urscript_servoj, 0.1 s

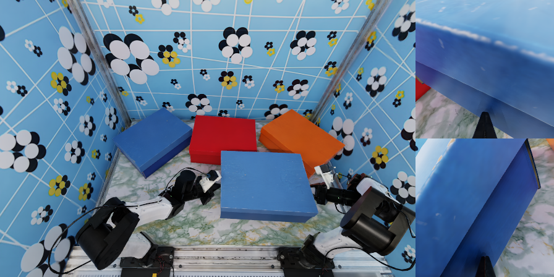R joints -43 87 49 -73 -59 -74, 230 -324 133, 45 75 -48, 48 -66 -57, 0. L joints -37 78 24 29 26 11, 245 30 119, 39 -84 -39, -91 -42 1, 0. Camera -118 73 885, 63 0 -77, 1 -100 0
servoj([-0.7517, 1.5245, 0.8573, -1.2807, -1.0323, -1.2919]) # right
rq_move(255) # right
servoj([-0.6473, 1.3644, 0.4174, 0.5104, 0.4487, 0.1973]) # left
rq_move(255) # left

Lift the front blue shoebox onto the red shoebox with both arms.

servoj([-0.6659, 1.4013, 0.8744, -1.4005, -1.1171, -1.1493]) # right
servoj([-0.5978, 1.2315, 0.5059, 0.3215, 0.6262, 0.2316]) # left
